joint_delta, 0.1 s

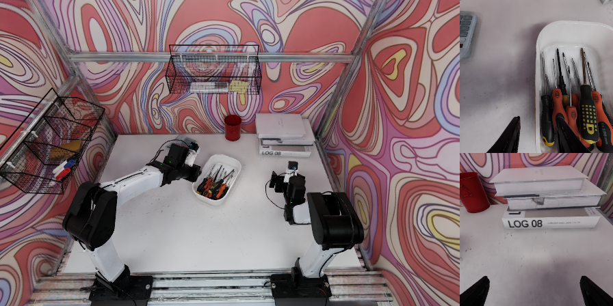R joints 1 99 25 54 3 3, 412 -306 92, 94 -4 -33, -6 -100 -5, 92. L joints -28 103 70 -17 1 -2, 421 81 113, 57 -31 -76, -43 -90 5, 35. Camera -122 -57 883, 64 -1 -77, -1 -100 0

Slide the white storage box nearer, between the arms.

L497505510481506496499
